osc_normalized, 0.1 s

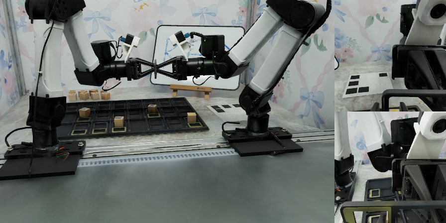R 163 -26 201, 14 99 -5, 99 -14 -2, 11. L 219 -17 196, -14 -99 5, -99 14 3, 21. Camera -756 90 373, 93 -15 -32, -16 -99 0

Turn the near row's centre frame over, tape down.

[0.000, 0.000, 0.000, 0.000, 0.000, 0.000, 1.00, 0.000, 0.000, 0.000, 0.000, 0.000, 0.000, 0.56]
